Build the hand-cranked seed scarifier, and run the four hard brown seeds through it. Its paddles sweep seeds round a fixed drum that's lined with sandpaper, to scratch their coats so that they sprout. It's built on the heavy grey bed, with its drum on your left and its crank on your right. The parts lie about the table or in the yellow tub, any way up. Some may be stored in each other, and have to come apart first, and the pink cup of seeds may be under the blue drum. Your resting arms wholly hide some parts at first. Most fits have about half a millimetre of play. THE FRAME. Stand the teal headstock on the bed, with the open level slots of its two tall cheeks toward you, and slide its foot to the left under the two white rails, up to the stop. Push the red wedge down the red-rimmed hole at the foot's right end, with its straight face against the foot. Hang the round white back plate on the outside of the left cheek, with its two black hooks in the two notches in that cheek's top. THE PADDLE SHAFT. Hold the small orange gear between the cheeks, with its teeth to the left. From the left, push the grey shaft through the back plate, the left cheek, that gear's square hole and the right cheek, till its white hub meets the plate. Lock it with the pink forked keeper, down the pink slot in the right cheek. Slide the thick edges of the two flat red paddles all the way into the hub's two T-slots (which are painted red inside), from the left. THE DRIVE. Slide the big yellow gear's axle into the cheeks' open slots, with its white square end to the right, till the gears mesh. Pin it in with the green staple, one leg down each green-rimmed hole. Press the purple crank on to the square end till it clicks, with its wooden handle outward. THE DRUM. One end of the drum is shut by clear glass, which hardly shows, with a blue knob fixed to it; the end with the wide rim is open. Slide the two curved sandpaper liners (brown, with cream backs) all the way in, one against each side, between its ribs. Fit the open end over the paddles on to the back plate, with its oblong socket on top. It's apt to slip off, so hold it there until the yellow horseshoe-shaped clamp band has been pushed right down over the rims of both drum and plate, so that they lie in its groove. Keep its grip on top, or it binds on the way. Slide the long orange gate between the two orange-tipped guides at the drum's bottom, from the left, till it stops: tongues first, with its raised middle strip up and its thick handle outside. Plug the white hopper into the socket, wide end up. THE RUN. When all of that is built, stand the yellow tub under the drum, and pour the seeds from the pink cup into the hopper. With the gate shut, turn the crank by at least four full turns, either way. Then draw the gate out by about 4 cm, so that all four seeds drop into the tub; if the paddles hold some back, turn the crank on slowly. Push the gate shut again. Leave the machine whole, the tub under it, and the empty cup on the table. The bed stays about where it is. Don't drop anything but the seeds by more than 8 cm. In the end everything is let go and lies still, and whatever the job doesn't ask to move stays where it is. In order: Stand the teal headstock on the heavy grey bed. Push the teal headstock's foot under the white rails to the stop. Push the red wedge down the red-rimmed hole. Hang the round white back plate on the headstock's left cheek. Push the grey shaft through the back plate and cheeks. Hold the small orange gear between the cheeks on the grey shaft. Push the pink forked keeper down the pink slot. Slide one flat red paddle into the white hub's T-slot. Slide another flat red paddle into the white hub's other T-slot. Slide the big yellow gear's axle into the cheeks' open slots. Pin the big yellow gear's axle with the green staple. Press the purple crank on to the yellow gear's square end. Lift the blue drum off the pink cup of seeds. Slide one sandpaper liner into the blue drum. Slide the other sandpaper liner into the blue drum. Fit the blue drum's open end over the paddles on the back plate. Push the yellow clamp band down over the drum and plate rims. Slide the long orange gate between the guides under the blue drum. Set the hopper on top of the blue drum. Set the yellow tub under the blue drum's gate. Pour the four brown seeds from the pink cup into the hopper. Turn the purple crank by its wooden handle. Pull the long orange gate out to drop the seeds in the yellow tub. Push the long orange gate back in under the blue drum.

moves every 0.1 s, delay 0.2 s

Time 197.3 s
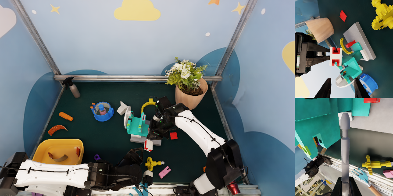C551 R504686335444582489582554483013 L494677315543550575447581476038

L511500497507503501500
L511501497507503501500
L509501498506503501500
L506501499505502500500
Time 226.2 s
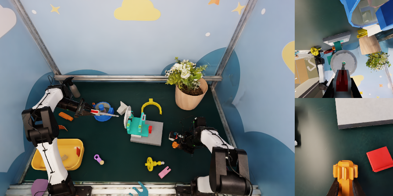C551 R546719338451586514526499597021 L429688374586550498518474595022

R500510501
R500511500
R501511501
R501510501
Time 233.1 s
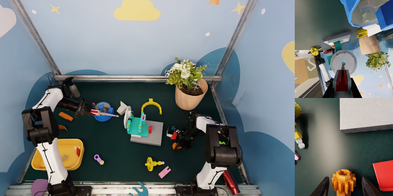C551 R543721339446584488516524596055 L429688374586550498518474595022

hold
hold
hold
hold
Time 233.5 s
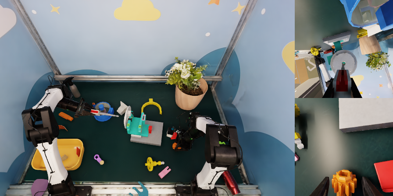C551 R543722339446584488517524596055 L429688374586550498518474595022

hold
R500500499500500500460
R500500499500500500460
R500500499500500500462
R500499500500500500467
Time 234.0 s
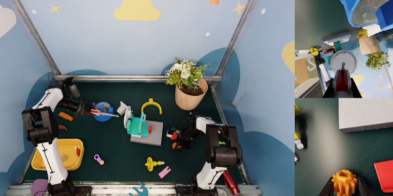C551 R543722339446584488517524595036 L429688374586550498518474595022

R500499501500500500467
R500499500500500500467
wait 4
R500489500
R500479500
R492464504501499497490
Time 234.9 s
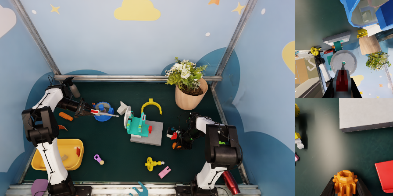C551 R543722339446583488517525595034 L429688374586550498518474595022

R485452510503498495490
R475446513503497491490
R472447512502497488490
R471449511501499486490
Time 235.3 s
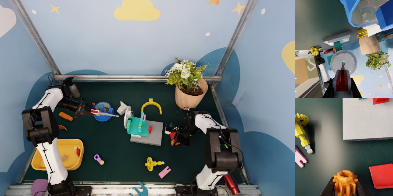C551 R540714340447584488515523596034 L429688374586550498518474595022

R473450510502501485490
R475450512504503485490
R475451513505503485490
R472457516506504486490
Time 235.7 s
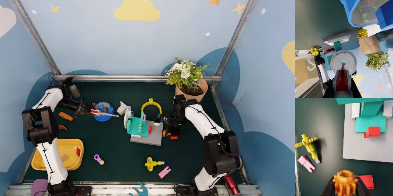C551 R526695346456589491510515598034 L429688374586550498518474595022

R470464519507505486490
R471475519507505488490
R472481521509506489490
R476486521510506490490
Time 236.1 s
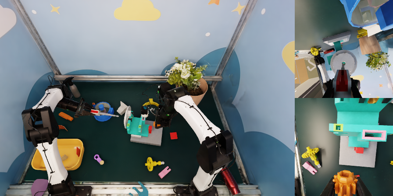C551 R513679351465594498509505599034 L429688374586550498518474595022

R474488524511506492490
R471489527513506493490
R470489528514505494490
R471493528514505495490
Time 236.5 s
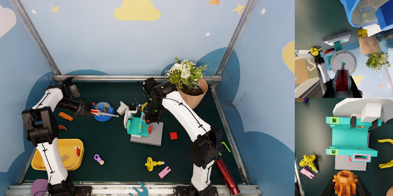C551 R502673355471596506510497599034 L429688374586550498518474595022

R475496526513505497490
R480499525511506497490
R482498524511505499490
R486497523510504499490
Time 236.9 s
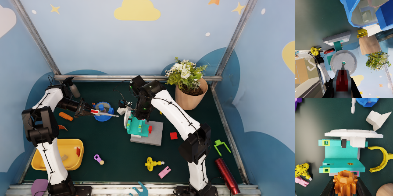C551 R492672359474596514511489599034 L429688374586550498518474595022

R491501519509503500490
R493503517508503500490
R495506516507503500490
R495507514506502500490
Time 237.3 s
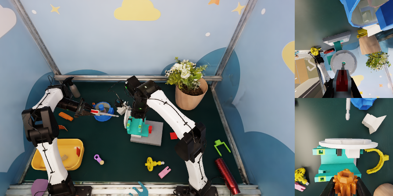C551 R488673361476595518513484598034 L429688374586550498518474595022

R495507514507502501490
R495506513507502501490
R495504513507502501490
R495495513508502502490
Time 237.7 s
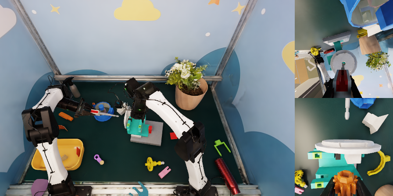C551 R488677362477596518513485598034 L429688374586550498518474595022

R496492513508502502490
R498492512507502502490
R498492511507502501490
R498492511507502501490
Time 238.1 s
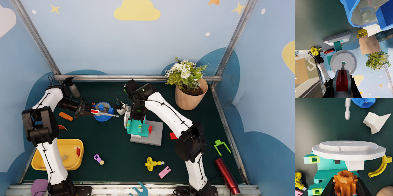C551 R487679362477596518513484598034 L429688374586550498518474595022

R498492511507501501490
R498493509506501501490
R499493506505501501490
R500495504503500501490
